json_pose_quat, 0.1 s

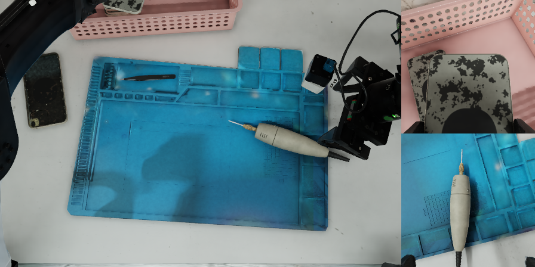R 270 -214 142, 15 46 -88, 94 -35 -2, 86. L 549 109 129, 65 -21 -73, -28 -96 2, 70. Camera -5 -6 859, 32 0 -95, 0 -100 0
{"right": {"position": [0.270, -0.214, 0.142], "rotation": [0.150, -0.797, -0.550, -0.200], "gripper": 0.086}, "left": {"position": [0.549, 0.109, 0.129], "rotation": [0.063, 0.922, -0.127, 0.361], "gripper": 0.070}}

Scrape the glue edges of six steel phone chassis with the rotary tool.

{"right": {"gripper": 0.087}, "left": {"position": [0.589, 0.126, 0.147], "rotation": [0.042, 0.916, -0.038, 0.397], "gripper": 0.029}}
